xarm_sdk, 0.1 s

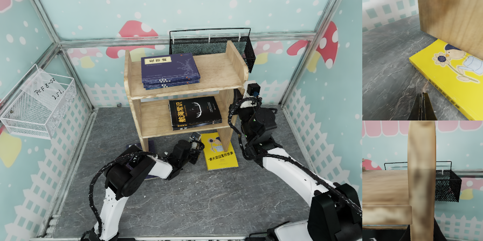R 442 -184 389, 96 14 24, 15 -99 0, 14. L 428 -40 37, 76 -49 -43, -58 -81 -9, 0. Camera -133 17 877, 66 1 -75, 0 -100 -2
right.set_servo_cartesian([442.4, -184.3, 389.0, 0.8, -76.1, -172.2])
right.set_gripper_position(128)
left.set_servo_cartesian([427.6, -40.4, 37.1, -168.4, -63.7, -45.8])
left.set_gripper_position(0)

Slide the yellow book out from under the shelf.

right.set_servo_cartesian([434.4, -184.1, 409.3, 2.1, -71.7, -173.8])
right.set_gripper_position(0)
left.set_servo_cartesian([427.5, -40.3, 31.9, -168.4, -63.7, -45.8])
left.set_gripper_position(5)
